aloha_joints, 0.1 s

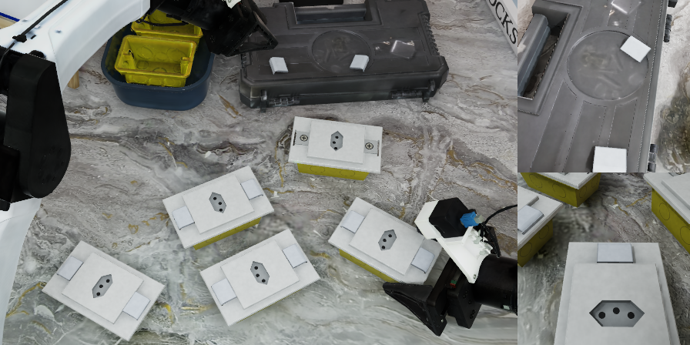R joints -3 48 8 -8 -49 -40, 198 -188 65, 47 73 -49, 83 -55 -1, 89. L joints -22 138 127 -43 37 38, 511 -12 134, 21 -73 -65, -96 -29 1, 38. Camera -110 3 746, 54 -1 -84, -1 -100 1
[-0.381, 2.414, 2.220, -0.743, 0.638, 0.669, 0.43, -0.056, 0.836, 0.134, -0.145, -0.850, -0.704, 0.99]

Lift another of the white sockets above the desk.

[-0.381, 2.414, 2.220, -0.743, 0.638, 0.669, 0.44, -0.013, 0.914, 0.098, 0.030, -0.777, -0.628, 1.00]
